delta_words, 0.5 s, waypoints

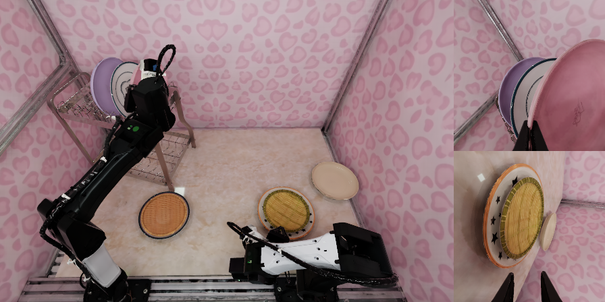R 175 769 282, 40 50 77, 21 -87 45, 26. L -280 396 573, -64 2 77, 67 49 55, 5. Camera 873, 0 77 64, 100 1 0

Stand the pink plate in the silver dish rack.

R near 1 cw 1 open 1 L down 8 near 6 tipaway 0 close 5
